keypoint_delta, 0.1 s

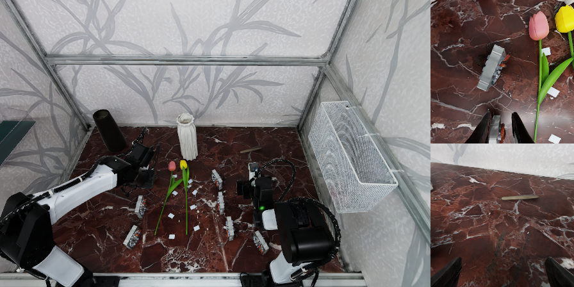R 155 799 485, -9 42 90, 99 -7 13, 94. L -268 761 446, -3 92 39, 100 5 -6, 24. Camera 867, 1 76 64, 100 -1 0

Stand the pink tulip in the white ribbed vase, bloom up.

L530509500497515440506517443
